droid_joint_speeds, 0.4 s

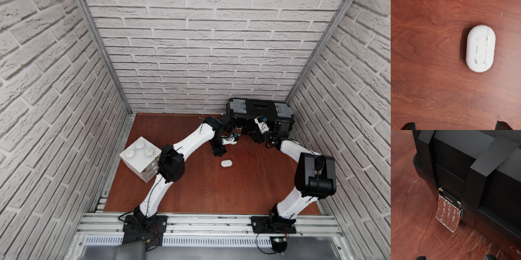R joints -8 98 61 0 -36 -24, 468 -275 139, 71 48 -52, 55 -83 -2, 43. L joints -44 133 132 -77 7 32, 342 -58 126, 6 -23 -97, -98 -22 0, 61. Camera -121 81 877, 63 -1 -78, 0 -100 2

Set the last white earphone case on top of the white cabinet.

[0.00, 0.00, 0.00, 0.00, 0.00, 0.00, 0.50, -0.13, 0.11, 0.04, 0.05, 0.00, -0.08, 0.31]
